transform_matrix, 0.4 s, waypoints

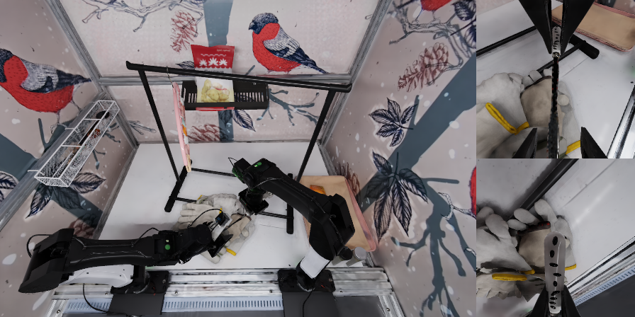R 213 -104 152, -9 11 -99, -80 -60 1, 14. L 139 -12 140, 49 -65 -57, -80 -61 1, 41. Camera -128 -58 873, 65 0 -76, -1 -100 -1
right matrix: 0.598 -0.796 -0.092 0.213 -0.789 -0.605 0.105 -0.104 -0.140 0.010 -0.990 0.152; gripper: 0.014
left matrix: 0.350 -0.795 0.495 0.139 -0.452 -0.606 -0.655 -0.012 0.821 0.006 -0.572 0.140; gripper: 0.041

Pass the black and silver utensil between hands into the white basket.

right matrix: 0.601 -0.794 -0.097 0.210 -0.787 -0.608 0.106 -0.103 -0.143 0.013 -0.990 0.154; gripper: 0.000
left matrix: 0.334 -0.790 0.514 0.144 -0.433 -0.613 -0.661 -0.019 0.837 -0.002 -0.547 0.150; gripper: 0.025
